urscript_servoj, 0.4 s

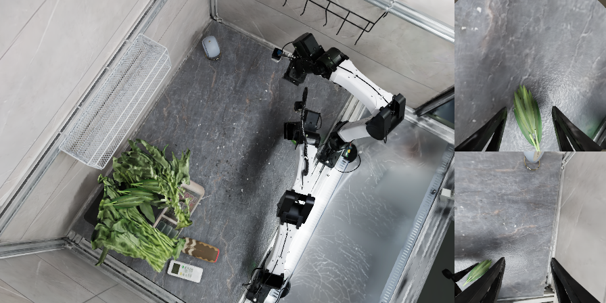R joints -18 78 72 -55 -1 -28, 318 -406 210, 46 -12 -88, 12 -97 20, 70. L joints -74 152 138 -50 -8 -17, 184 -277 38, 25 -37 -90, -83 -56 0, 70. Camera 235 199 1312, 11 -19 -98, -86 -50 0
servoj([-0.3117, 1.3639, 1.2547, -0.9584, -0.0197, -0.4825]) # right
rq_move(69) # right
servoj([-1.2967, 2.6444, 2.4039, -0.8793, -0.1385, -0.2955]) # left
rq_move(70) # left

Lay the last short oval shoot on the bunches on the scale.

servoj([-1.2856, 2.6883, 2.3951, -0.8678, -0.1354, -0.2951]) # left
rq_move(68) # left
